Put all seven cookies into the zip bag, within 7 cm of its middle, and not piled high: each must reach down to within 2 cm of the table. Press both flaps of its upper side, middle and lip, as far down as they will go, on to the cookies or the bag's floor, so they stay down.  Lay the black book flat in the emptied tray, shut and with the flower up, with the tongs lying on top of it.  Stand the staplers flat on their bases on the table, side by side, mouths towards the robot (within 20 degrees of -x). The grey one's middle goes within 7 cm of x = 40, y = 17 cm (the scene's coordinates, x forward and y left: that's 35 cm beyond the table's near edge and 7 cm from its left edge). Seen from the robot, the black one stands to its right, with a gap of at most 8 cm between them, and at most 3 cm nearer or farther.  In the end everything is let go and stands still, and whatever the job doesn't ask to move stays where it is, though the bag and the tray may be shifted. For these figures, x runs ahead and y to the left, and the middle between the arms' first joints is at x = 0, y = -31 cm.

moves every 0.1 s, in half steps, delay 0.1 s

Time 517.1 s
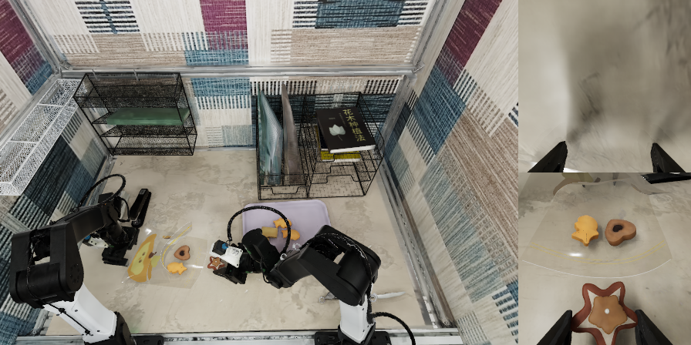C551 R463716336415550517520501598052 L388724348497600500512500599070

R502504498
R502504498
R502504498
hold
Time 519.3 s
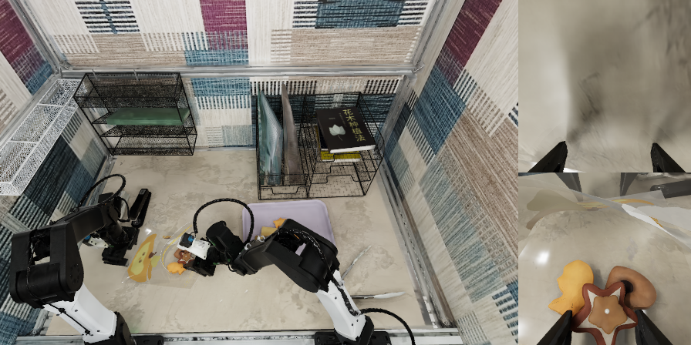C551 R438720342415551510516506599052 L388724348497600500512500599070

R503536495495504493511
R501534496495504493510
R501534496495504493500
R501530496495504495500
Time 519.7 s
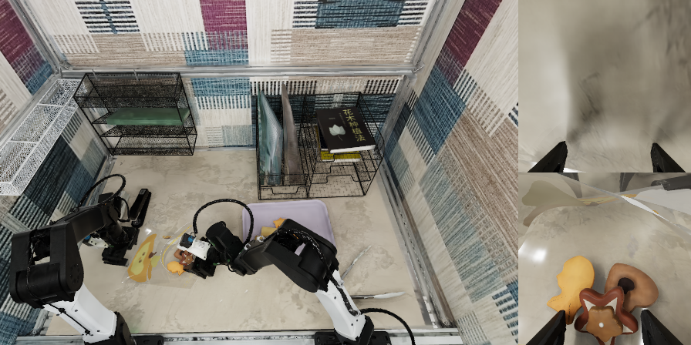C551 R438722342416553511517507598063 L388724348497600500512500599070

R499518494
R517490495
R537466491
R565454486499502494500
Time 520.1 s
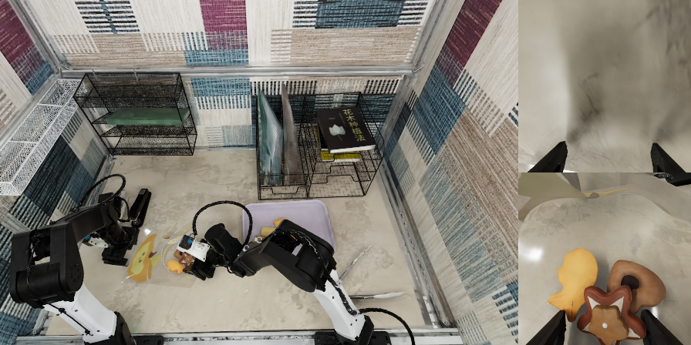C551 R438723341416553511517508598063 L388724348497600500512500599070

R585444486499502494500
R588434490503502495500
R566444496
R568452491
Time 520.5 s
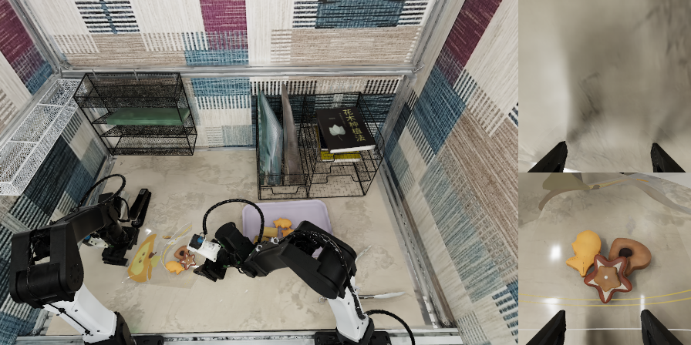C551 R450716339419557513521508597063 L388724348497600500512500599070

R575458488504496497500
R590458481503496495500
R569458487504496499500
R568462495504494499500
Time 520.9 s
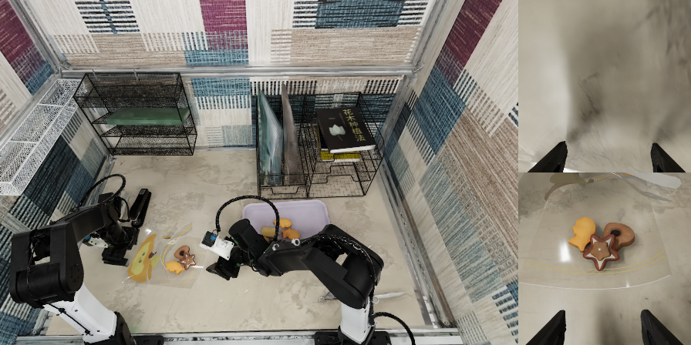C551 R461711339421559515523507597063 L388724348497600500512500599070

R576476504502492498500
R593482507501492496500
R574482502502492498500
R567482500504490499500
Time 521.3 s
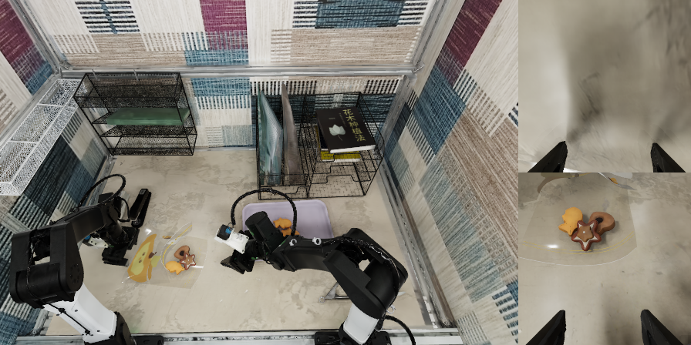C551 R474709344423561517526506596063 L388724348497600500512500599070

R571486501504490497500
R585488507502490498500
R570486505502490500500
R565486500502488500500
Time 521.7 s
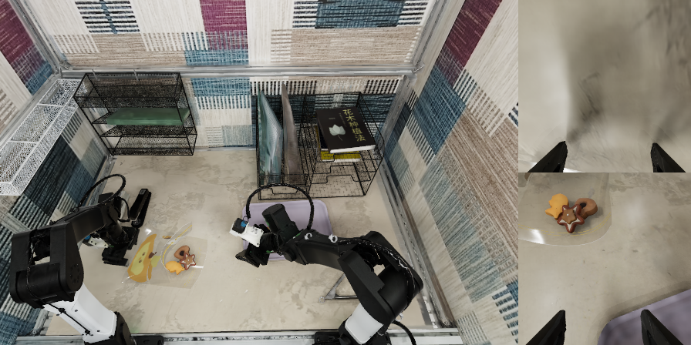C551 R484708348425563518528505596063 L388724348497600500512500599070

R569486497502488500500
R578482504502488500500
R564478504504490501500
R558476503504488501494
